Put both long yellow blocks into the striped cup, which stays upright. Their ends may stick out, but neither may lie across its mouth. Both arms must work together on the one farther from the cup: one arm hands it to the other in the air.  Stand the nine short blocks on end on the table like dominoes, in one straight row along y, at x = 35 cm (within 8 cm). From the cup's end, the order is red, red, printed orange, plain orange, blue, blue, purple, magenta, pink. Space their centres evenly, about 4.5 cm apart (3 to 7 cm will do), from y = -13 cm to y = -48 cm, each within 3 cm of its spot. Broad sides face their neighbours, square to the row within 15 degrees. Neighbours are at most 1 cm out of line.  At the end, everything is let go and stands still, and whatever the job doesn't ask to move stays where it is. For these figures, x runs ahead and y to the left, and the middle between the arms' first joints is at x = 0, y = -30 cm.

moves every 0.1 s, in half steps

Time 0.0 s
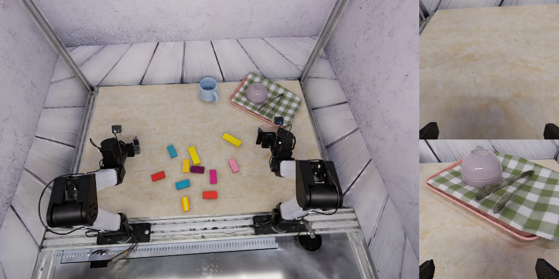C561 R566719384496541591600503503090 L403723374488547588599508510090

R490494499497490499462
R479486495493482499462
R461476492489466497481
R446460493489454497500
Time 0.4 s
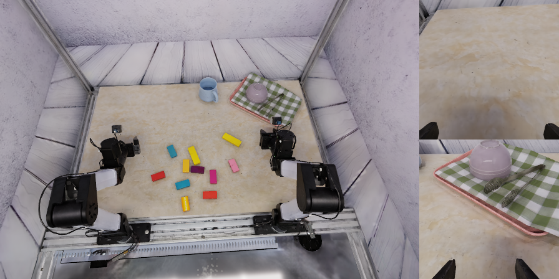C561 R564720382491545589600503509053 L403723374488547588599508510090

R428458489485440494500
R412474480479430491500
R401494470473424488500
R397506461471422484500
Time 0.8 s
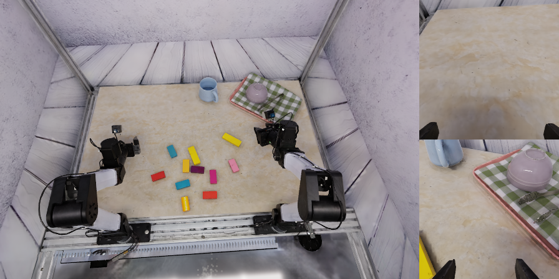C561 R553713382466553578592500540053 L403723374488547588599508510090

R396516456473422483500
R400528455473424483500
R415544458473432485500
R427546458476440486500
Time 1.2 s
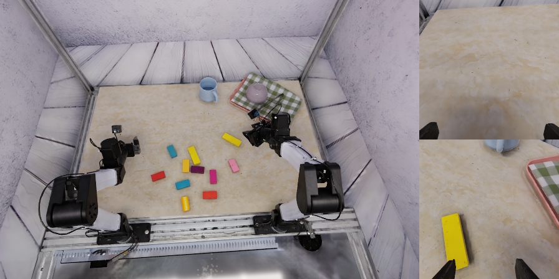C561 R540716379449564557573499568053 L403723374488547588599508510090

R441542464482450487500
R451534470488456491500
R465526478492466493500
R474520482494474497500
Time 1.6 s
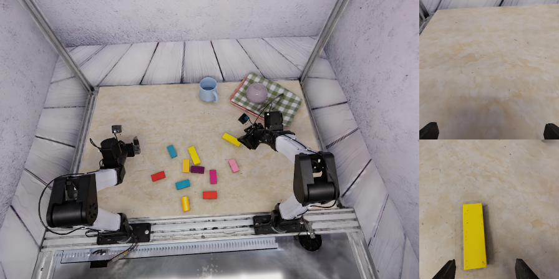C561 R535722376444571543560499580053 L403723374488547588599508510090

R480508488496482500500
R484500491496486502500
R485496493497490504500
R484494495497490504500
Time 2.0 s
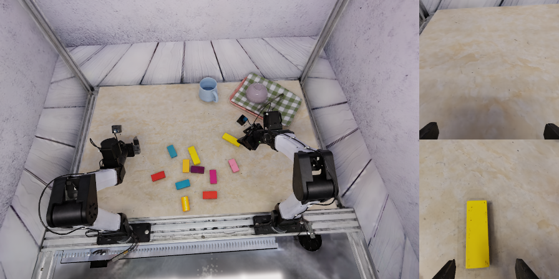C561 R534723375444572540556499583053 L403723374488547588599508510090

R485496494497492504500
R485496494497492504500
R487496493497494504500
R491498496
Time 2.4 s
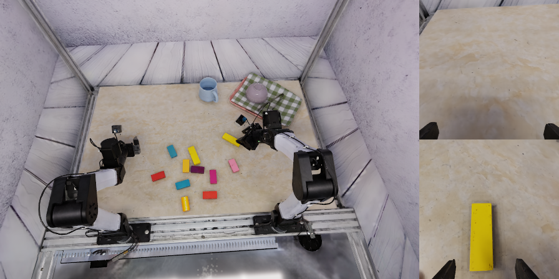C561 R533723375442572538554500584053 L403723374488547588599508510090

R496500497
hold
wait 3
R500518500
R497536499
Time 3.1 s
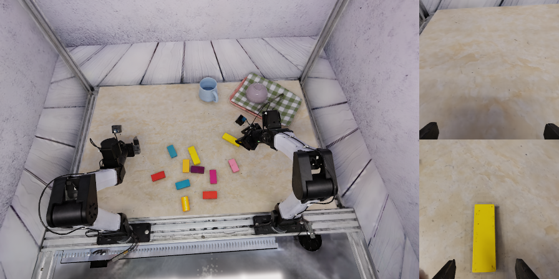C561 R532724375441572537553501585053 L403723374488547588599508510090

R497554499
R497564495
R499556498
R499544503505502502500
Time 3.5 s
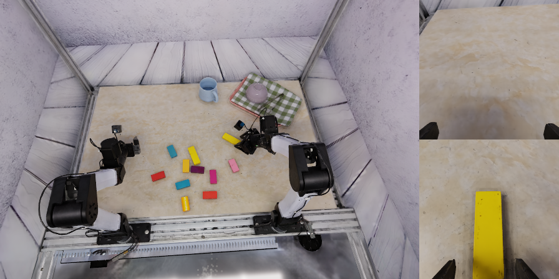C561 R532733373441573534553503585053 L403723374488547588599508510090

R499528507507502501500
R499522507507502501500
R500512504
R501508502
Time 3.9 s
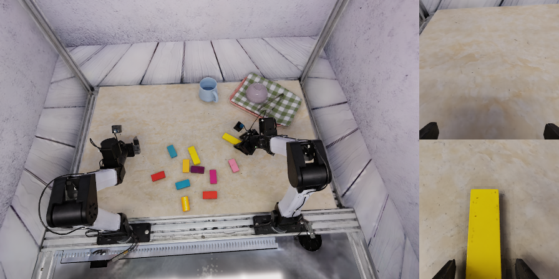C561 R532735374441572536553501585053 L403723374488547588599508510090

R501508497
R502508495
R502510495
R502510495
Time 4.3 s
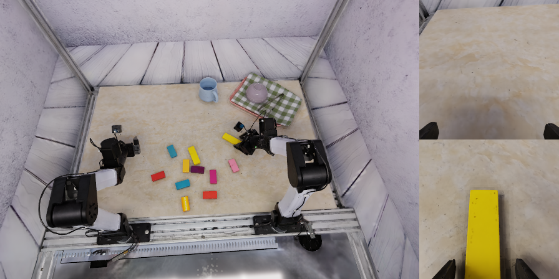C561 R532736375440571537553500585053 L403723374488547588599508510090

R502508495
R501504497
hold
hold
